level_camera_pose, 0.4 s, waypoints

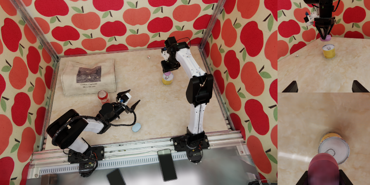R 166 835 611, -10 98 17, 95 4 32, 41. L -45 821 420, 72 3 69, 67 18 -72, 77. Camera 977, -2 88 48, 100 2 0
R542709403490598517595504532041 L489705355572503569567518428077

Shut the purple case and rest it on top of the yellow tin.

R546712405493598517596502529030 L489705355572503569567517428078
